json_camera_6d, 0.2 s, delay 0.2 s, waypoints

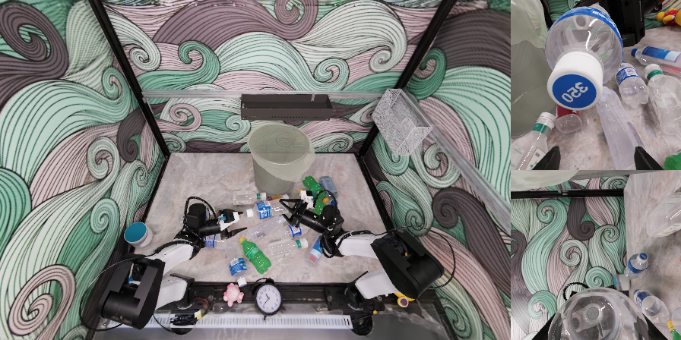R 102 139 805, -87 -37 34, 1 66 75, 58. L -51 199 811, 92 -10 39, 26 88 -39, 59. Camera 890, 0 -65 -76
{"right": {"position": [0.102, 0.139, 0.805], "rotation": [0.501, -0.653, 0.568, 0.010, 0.661, 0.750], "gripper": 0.058}, "left": {"position": [-0.051, 0.199, 0.811], "rotation": [0.306, -0.455, -0.836, 0.258, 0.885, -0.387], "gripper": 0.059}}

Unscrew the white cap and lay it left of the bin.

{"right": {"position": [0.102, 0.140, 0.805], "rotation": [0.506, -0.649, 0.569, 0.006, 0.662, 0.750], "gripper": 0.019}, "left": {"position": [-0.050, 0.167, 0.778], "rotation": [0.148, -0.289, -0.946, 0.232, 0.940, -0.251], "gripper": 0.060}}
